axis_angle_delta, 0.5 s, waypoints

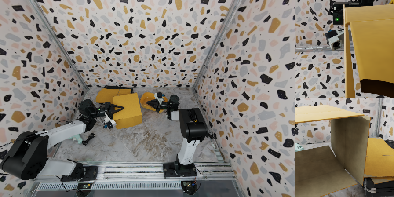R 394 -121 196, 22 98 0, 98 -22 -2, 0. L 306 50 256, 19 -98 0, 1 0 -100, 2. Camera -62 -91 791, 64 -3 -77, -3 -100 2

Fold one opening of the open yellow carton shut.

right position: 0.1 0.0 0.0; rotation: -0.02 0.85 -0.53 0.1
left position: 0.1 0.0 -0.3; rotation: 0.31 0.95 -0.02 1.6; gripper: 0.0
